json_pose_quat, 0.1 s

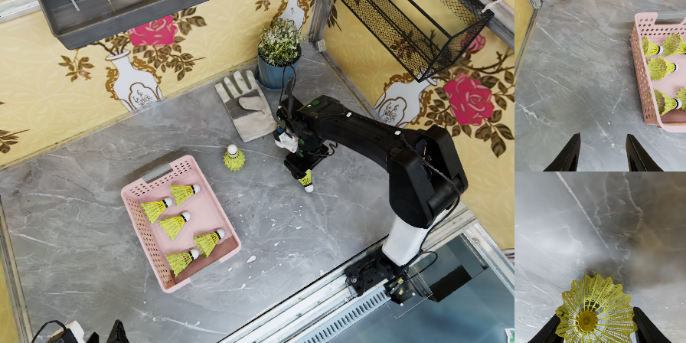R 321 -254 38, -15 2 -99, 25 -97 -6, 60. L 185 303 173, 74 0 -67, 0 -100 0, 44. Camera 155 -3 754, 29 -17 -94, -48 -88 1
{"right": {"position": [0.321, -0.254, 0.038], "rotation": [0.019, -0.989, -0.130, 0.072], "gripper": 0.060}, "left": {"position": [0.185, 0.303, 0.173], "rotation": [0.001, 0.914, 0.000, 0.405], "gripper": 0.044}}

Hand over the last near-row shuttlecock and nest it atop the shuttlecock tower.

{"right": {"position": [0.327, -0.246, 0.101], "rotation": [0.017, -0.989, -0.128, 0.076], "gripper": 0.056}, "left": {"rotation": [0.001, 0.914, -0.001, 0.405], "gripper": 0.045}}
